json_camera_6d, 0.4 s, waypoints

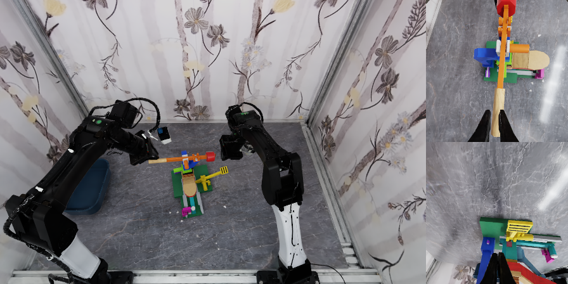R 44 64 954, -34 57 74, 21 82 -53, 0. L -200 46 804, 45 36 82, 29 81 -51, 8. Camera 903, 0 -64 -77
{"right": {"position": [0.044, 0.064, 0.954], "rotation": [0.915, 0.024, 0.402, 0.213, 0.819, -0.533], "gripper": 0.000}, "left": {"position": [-0.200, 0.046, 0.804], "rotation": [0.843, -0.469, -0.265, 0.288, 0.808, -0.513], "gripper": 0.008}}

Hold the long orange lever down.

{"right": {"position": [0.044, 0.101, 0.959], "rotation": [0.922, 0.059, 0.382, 0.212, 0.750, -0.627], "gripper": 0.000}, "left": {"position": [-0.200, 0.046, 0.804], "rotation": [0.843, -0.469, -0.265, 0.288, 0.808, -0.513], "gripper": 0.007}}
